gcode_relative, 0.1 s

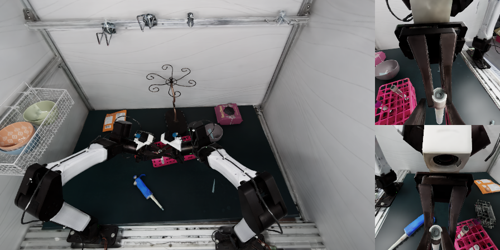R 278 27 227, -4 96 -28, 100 5 1, 14. L 283 42 207, -6 -97 -25, -100 7 -4, 28. Camera -112 -110 876, 64 5 -77, 6 -100 -1

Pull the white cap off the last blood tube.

T1 G91 G1 X0.0 Y0.0 Z0.0 A0.0 B0.0 C0.0 S0.0
T2 G91 G1 X0.0 Y0.0 Z0.0 A0.0 B0.0 C0.0 S28.4
